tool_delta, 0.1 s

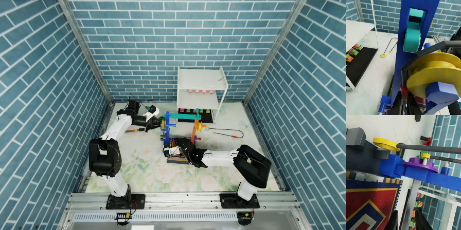R 27 800 440, -40 51 76, -24 -86 45, 25. L -59 661 470, 96 29 3, 7 -14 -99, 8. Camera 892, 0 78 63, 100 0 0

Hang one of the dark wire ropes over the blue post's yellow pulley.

R500500500500500500500 L502501503499500500492
